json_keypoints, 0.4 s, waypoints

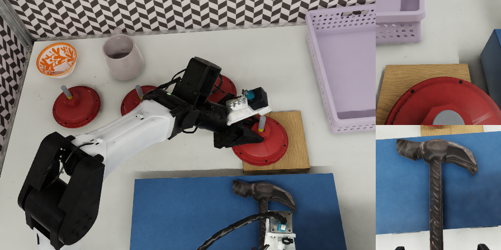R 103 -77 179, 64 -1 -77, 0 -100 1, 54. L 367 -62 113, 1 -82 -57, -100 -5 5, 37. Camera -3 -6 847, 46 11 -88, 6 -99 -10
{"right": {"points": [26.5, -75.9, 271.1, 103.2, -40.3, 178.3, 102.9, -113.9, 179.0]}, "left": {"points": [366.3, 36.8, 181.2, 338.6, -63.0, 114.1, 395.9, -60.3, 111.1]}}

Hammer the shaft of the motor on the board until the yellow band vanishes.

{"right": {"points": [26.5, -75.9, 271.1, 103.2, -40.7, 178.3, 102.9, -113.6, 179.0]}, "left": {"points": [379.7, -2.1, 200.1, 379.3, -107.0, 140.9, 399.2, -105.6, 141.8]}}
